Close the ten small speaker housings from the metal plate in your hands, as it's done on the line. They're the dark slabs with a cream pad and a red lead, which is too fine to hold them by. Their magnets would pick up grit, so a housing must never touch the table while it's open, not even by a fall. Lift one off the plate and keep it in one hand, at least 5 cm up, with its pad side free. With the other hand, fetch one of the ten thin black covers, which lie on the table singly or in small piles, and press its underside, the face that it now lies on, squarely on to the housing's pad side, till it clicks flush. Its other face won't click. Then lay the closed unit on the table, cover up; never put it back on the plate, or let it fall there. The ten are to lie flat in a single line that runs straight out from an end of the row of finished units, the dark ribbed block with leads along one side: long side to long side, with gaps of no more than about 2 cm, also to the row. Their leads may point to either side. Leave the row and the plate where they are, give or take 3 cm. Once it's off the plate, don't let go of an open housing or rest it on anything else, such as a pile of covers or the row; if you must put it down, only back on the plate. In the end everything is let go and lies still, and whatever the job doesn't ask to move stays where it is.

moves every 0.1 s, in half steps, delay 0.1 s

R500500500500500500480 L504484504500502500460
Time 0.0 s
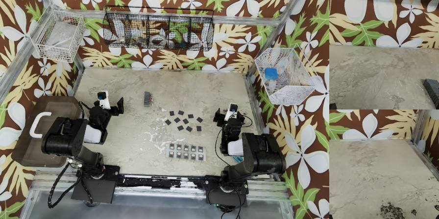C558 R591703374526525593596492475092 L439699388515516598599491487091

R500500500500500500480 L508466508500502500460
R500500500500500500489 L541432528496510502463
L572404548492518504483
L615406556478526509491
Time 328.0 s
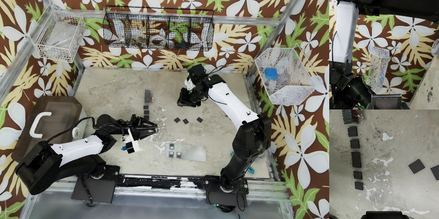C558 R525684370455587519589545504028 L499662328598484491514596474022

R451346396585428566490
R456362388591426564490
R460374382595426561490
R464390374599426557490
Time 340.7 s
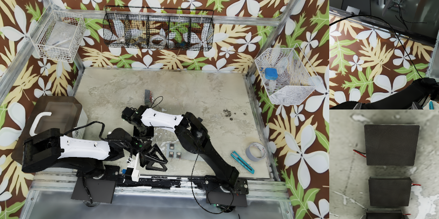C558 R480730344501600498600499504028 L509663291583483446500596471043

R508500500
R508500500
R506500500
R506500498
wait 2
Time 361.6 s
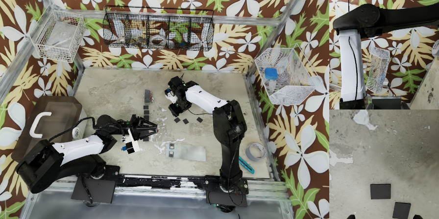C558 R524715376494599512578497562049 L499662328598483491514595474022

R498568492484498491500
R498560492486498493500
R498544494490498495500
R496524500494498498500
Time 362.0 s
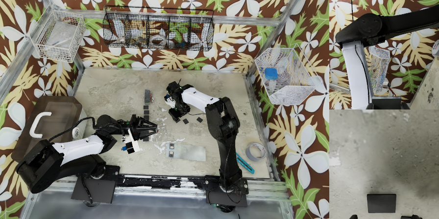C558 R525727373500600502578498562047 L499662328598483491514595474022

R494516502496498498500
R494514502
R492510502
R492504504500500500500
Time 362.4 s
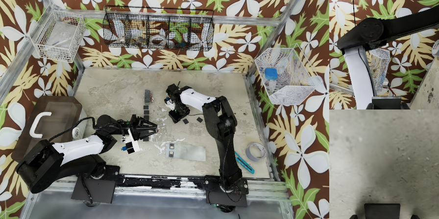C558 R526731372502600499578499563047 L499662328598483491514595474022

R492504504
R494508504
R494508506
R494506506
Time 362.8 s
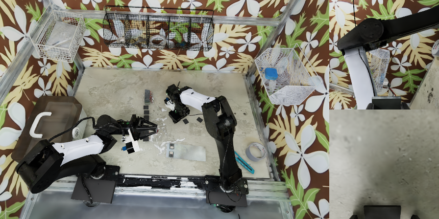C558 R526731372503600498578499563047 L499663328598483491514595474022

R492506504
R492506504
R492506504
R494506506
R494506506
R494506506
R494506504
R498506504
R500506502
R500506500
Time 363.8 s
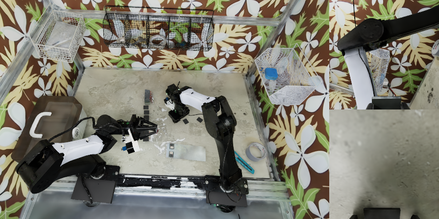C558 R525731373502600499578499563047 L499663328598483491514595474022

R500506500
R500506498
R502506498
R502506498
R502506498
R502506498
R502506498
R502506498498500498484
R502506496498500498484
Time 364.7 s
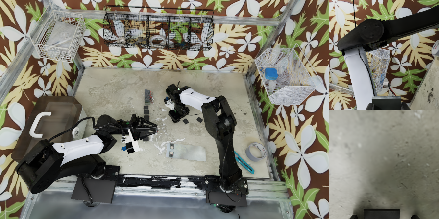C558 R525731373502600499578499563043 L499663328598483491514595474022

R504506496498500498492
R506506496
R504506496
R504506494
R504506494498500498494
R504506496498500498494
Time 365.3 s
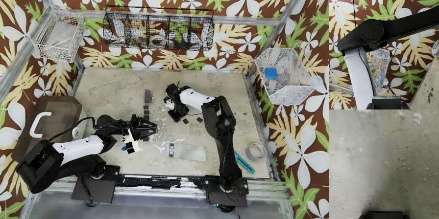C558 R525731373501600500578499563030 L499663328598483491514595474022

R506506494
R504506494
R504506494
R504506494
R502490498500500500487
R500476502504500502487
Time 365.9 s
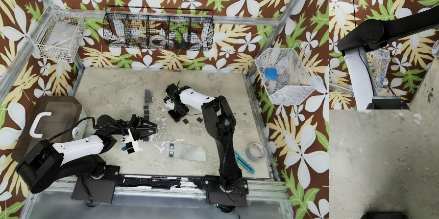C558 R525731373501600500578499563028 L499663328598483491514595474022

R494430508510500507488
R489386515515500513490
R478330505520502531490
R470278497527504551490
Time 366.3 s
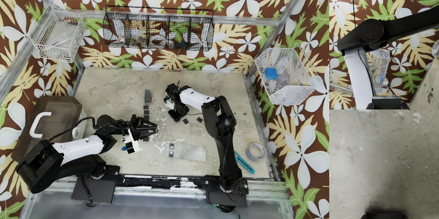C558 R525729374501600500578499563028 L499663328598483491514595474022

R463250472532502573490
R463254450530500585490
R468284417529490591490
R461302402531484597490
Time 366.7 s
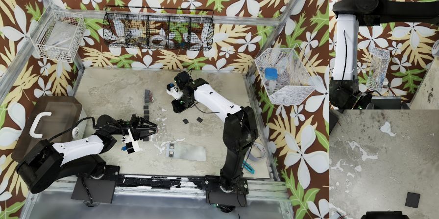C558 R522698371472595516577513562028 L499663328598483491514595474022

R460316384535472600490
R460314376543466604490
R465328362551456604490
R470340347557448599490
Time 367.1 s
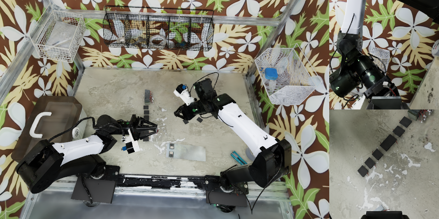C558 R520678353434571523561534571028 L499663328598483491514595474022

R470370345559444589490
R470390349558442579490
R455416392547454560490
R440430429536464542490
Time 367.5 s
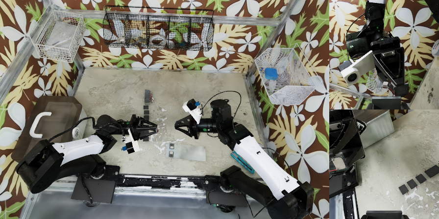C558 R517668331409537518532535588028 L499663328598483491514595474022

R444434463527478529490
R459446482521488521490
R482454491517496515490
R496450490517498515490
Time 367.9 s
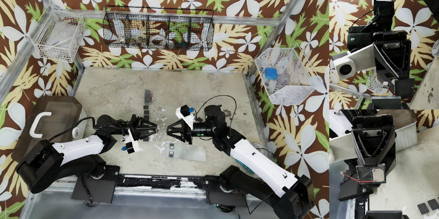C558 R509666326404527509517531593028 L499663328598483491514595474022

R501454488515500513490
R503458486515498511490
R503460486513498511490
R503460484513498511490
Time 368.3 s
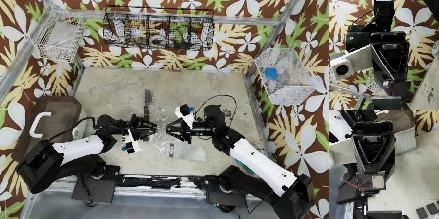C558 R508665327404525510518530594028 L499663328598483491514595474022

R503464486512498509490
R502476490508498508490
R500492496
hold
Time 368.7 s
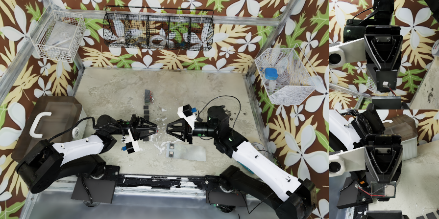C558 R508660325403520511515525596028 L499663328598483491514595474022

R500504498
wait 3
R494500502
R488498505
R482498505
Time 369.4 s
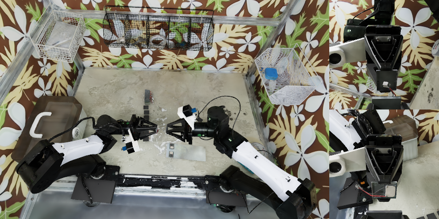C558 R508660325402520510515525596028 L499663328598483491514595474022

R480496509
R480490509
R483488511
R485484511
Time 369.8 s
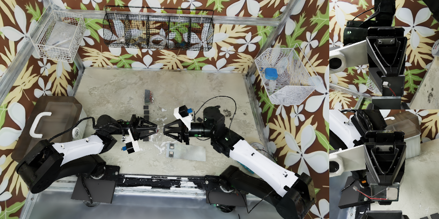C558 R505662325403521508514527595028 L499663328598483491514595474022

R485482511
R487482511
R487480511504502502490
R489480511504502504490
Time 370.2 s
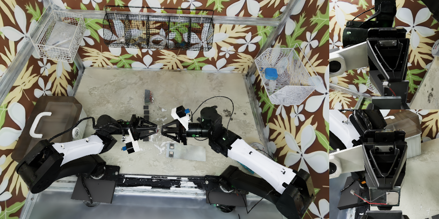C558 R503663325403522508514527595028 L499663328598483491514595474022

R491478510506502504490
R492476508506502504490
R494476508506502504490
R496476508504502504490
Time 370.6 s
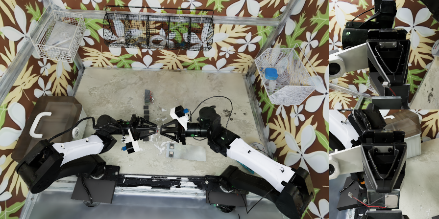C558 R502664325403522508514527595028 L499663328598483491514595474022

R497476510504502504490
R496478508504502504490
R496480508504502504490
R498488504
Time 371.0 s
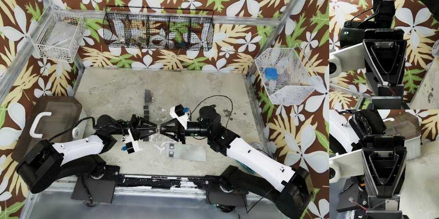C558 R502662325403521509514526595028 L499663328598483491514595474022

R500496504
R500500502
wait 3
R498500500
R496502500
R494502502
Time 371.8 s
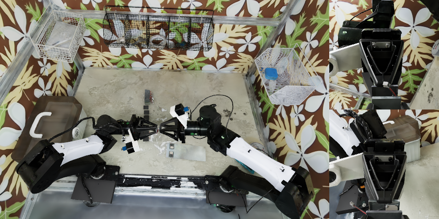C558 R502661326402520509514526596028 L499663328598483491514595474022

R492504500
R492502498
R490502498
R490502500
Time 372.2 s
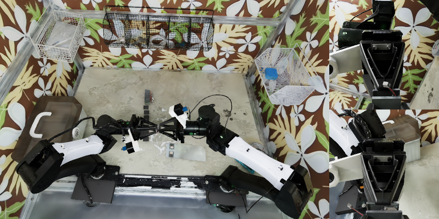C558 R501661326402520509514526595028 L499663328598483491514595474022

R486506501
R480508501
R474508501
R470510499
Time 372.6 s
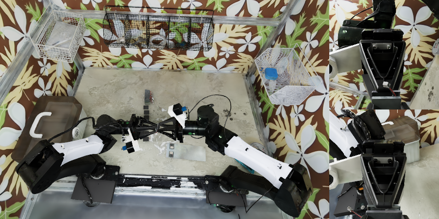C558 R499661327402519510515526596028 L499663329598483492515595474022

R472510499
R468510496 L504500494
R472506493 L504502494
R474508493 L506502492
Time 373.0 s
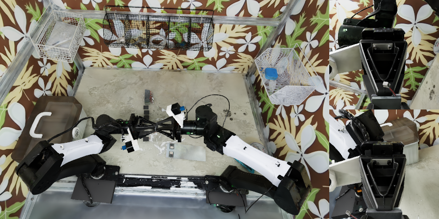C558 R498661327402519511515525596028 L498662329598482493515596475022

R486506493 L508502492
R498504490 L508502492
R498504490 L508504492
R496508490 L508504492
R494510492 L508504492
R494512492 L508504492
R494512492 L508504492
R494512492 L508504492
R494512492 L508504492
R494512492 L508504492
R494512492 L508504492
R494512492 L508504492
R494510492 L508504492
R494512492 L508504492
R494512492 L508504492
R494512492 L508504492498504502522
R494512492 L508504492498504502522
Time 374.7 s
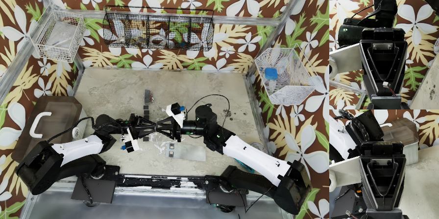C558 R498661327402519511516525596028 L498662329598482493515596475024

R496510492 L506504494498502502516
R500504496 L500502506
L498500508
L498498506
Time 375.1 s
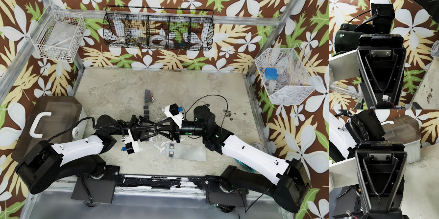C558 R497662327402520510515526596028 L499663327598483490514596474043

R518500497 L498498504
R534496496
R560494493
R580498490
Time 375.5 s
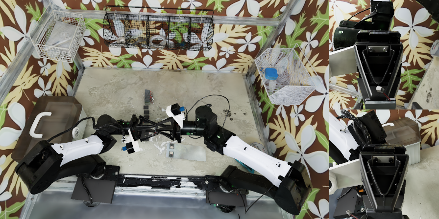C558 R499660327402518511515525596028 L500663328598484491514595473043

R593504485494498494490 L507498484502508500500
R597508481490494491490 L516500465500514500500
R556520497461498482490 L534500416500534500500
R515528515435502473490 L546502376500550500500
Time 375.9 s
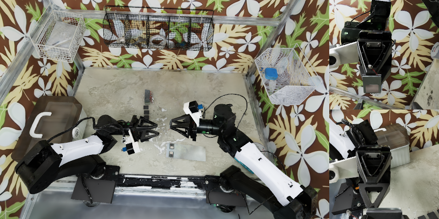C558 R512656328403517516520523595028 L500662326598483489514596474043

R471532529416510466490 L544502344500560500500
R456552540406518459490 L534500332500562500500
R446576537403528451490 L515496327502562498500
R446584539409536444490 L503498328502562498500
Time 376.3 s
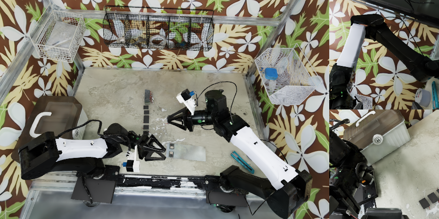C558 R509659335408538510530553580028 L508663298587484453502595470043

R444596533417542436490 L491500350502552498500
R441610529422546430490 L482500371502544498500
R443632517432550421490 L482498413500530496500
R446644507442552415490 L487498441500520496500
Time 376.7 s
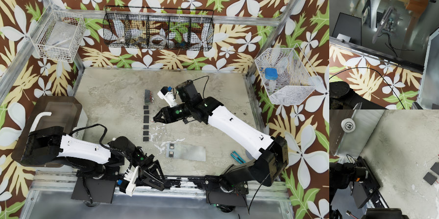C558 R494672342424565503558566548028 L507663272568484428492596472043

R454660492455554408490 L495500472500510498500
R459666484467554406490 L497496488
R475668475483550409490 L500494494
R489666471494546414490 L500494494
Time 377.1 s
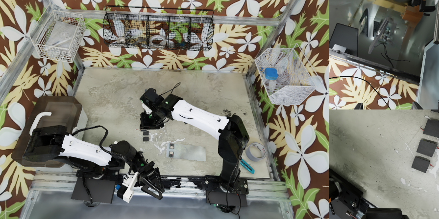C558 R479696340457590497588542521028 L506663267564485425490595472043

R515646477501534430490 L500496494
R529624489501526444490 L498498496
R542594500500518458490 L498498496
R540574506498512466490
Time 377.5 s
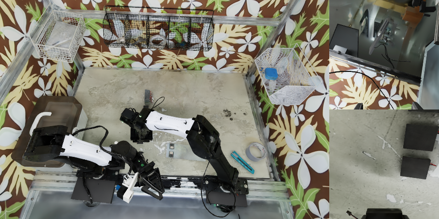C558 R475719335486599499599514508028 L506663267564484424490596472043

R536554502497506474490
R534544498495504478490
R532534496495502480490
R532530496495502482490
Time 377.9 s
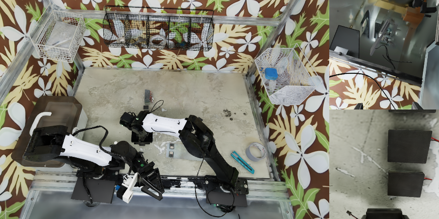C558 R477727335494600499600506505028 L506662266563484424491596472043

R530528497495502482490
R530524497495502482490
R530522497497502484490
R530518499497500484490
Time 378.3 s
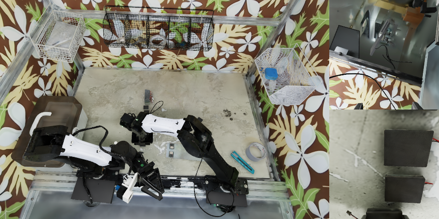C558 R478729335495600498600505504028 L506662266563484424491596472043

R530516497497500484490
R528514497497500484490
R528514497497500484490
R528514497497500486490
R526514497495500486490
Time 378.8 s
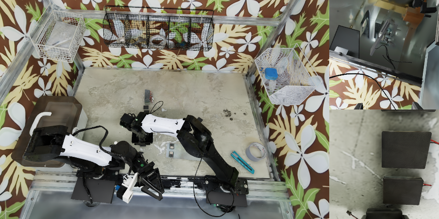C558 R478729335497600498600503504028 L506662266563484424491596472043

R520508497498500490490
R514506499498500494490
R512502499
R510502500
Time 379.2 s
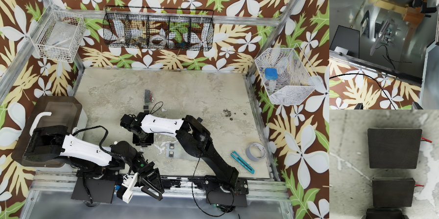C558 R480730335500600498600500504028 L506662266563484424491596472043

R508502498
R506502498
R506502498
R504502498
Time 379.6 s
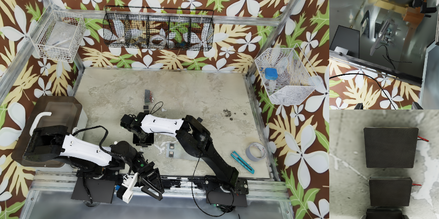C558 R481730335502600497600498504028 L506662266563484424491596472043

hold
hold
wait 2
R498502500500500502514
R498502500500500502507
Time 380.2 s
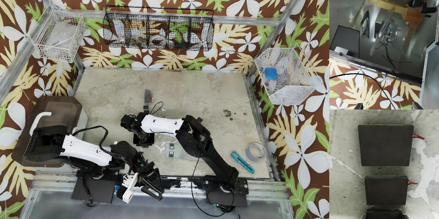C558 R481730334502600497600498504028 L506662266563484424491596472043

hold
R492498502
R494498500
R494498500
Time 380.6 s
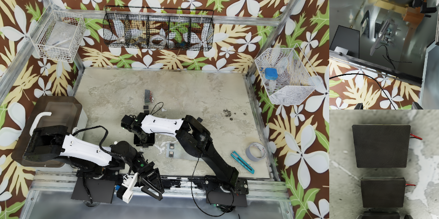C558 R482731334503600497600497504035 L506662266563484424491596472043

R494498500
R492480502502500506513
R490466504502500508513
R494420508507488514507
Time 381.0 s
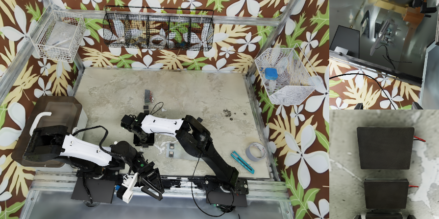C558 R481731335502600497600498504044 L506662266563484424491596472043

R499376516511474521500
R521354519515446525500
R549354522517422525500
R573388516521406519500
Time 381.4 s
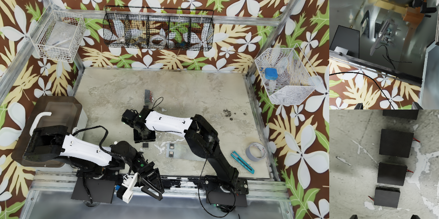C558 R482718337493600502598506519047 L506662266563484424491596472043

R577418512525396517500
R572444506531390514500
R564450505537386516500
R560458503543386518500
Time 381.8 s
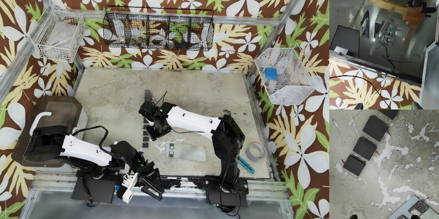C558 R498707338487599506579507561047 L506663266563484424491596472043

R556466503545386518500
R552480499549390516500
R546492500551394513500
R526516499538416508500
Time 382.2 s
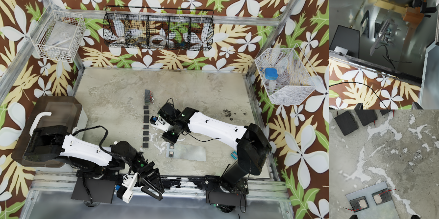C558 R512707336478597514537496593047 L506663266563484424491596472043

R508530504524436505500
R488530507512460503500
R484526507504476502500
R482512505500488504500
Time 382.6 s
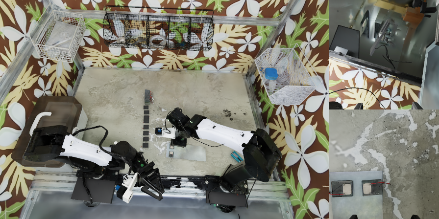C558 R517713334475596516508486599047 L506663266563484424491596472043

R484502503500494506500
R486494503500496508500
R488492501500498508500
R490492500498498506500
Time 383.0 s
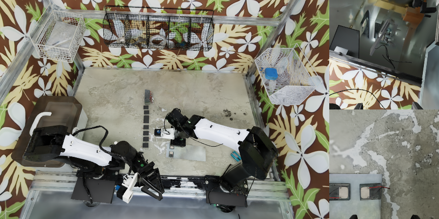C558 R517715335475596516505485599047 L506663266563484424491596472043

R490492500498498506500
R490492500498498506500
R492492500
R494494502
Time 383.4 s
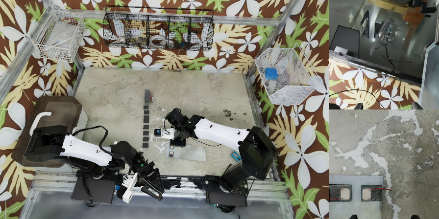C558 R516715335474595514504486599047 L506663266563484424491596472043

R496494504
R496494504
R496494502
R496494502
